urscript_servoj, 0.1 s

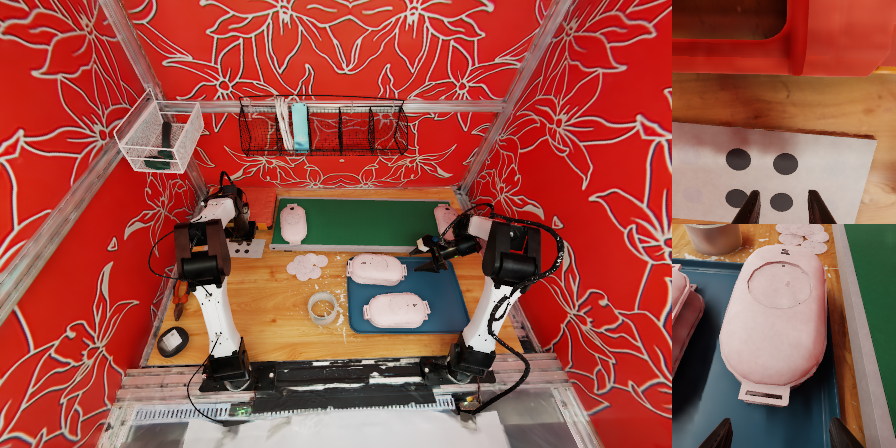R joints -13 117 75 -69 -53 -118, 323 -240 70, -1 84 -55, 100 5 4, 58. L joints 7 122 93 -53 0 6, 438 356 39, 16 1 -99, 2 -100 -1, 31. Camera -150 61 856, 63 -4 -78, -3 -100 2
servoj([-0.2293, 2.0469, 1.3077, -1.2018, -0.9302, -2.0664]) # right
rq_move(91) # right
servoj([0.1194, 2.1294, 1.6318, -0.9173, 0.0055, 0.1071]) # left
rq_move(168) # left

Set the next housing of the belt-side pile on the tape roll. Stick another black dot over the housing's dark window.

servoj([-0.2348, 2.0451, 1.3263, -1.2520, -0.9101, -2.0664]) # right
servoj([0.1197, 2.1518, 1.6611, -0.9131, 0.0126, 0.1179]) # left
rq_move(171) # left
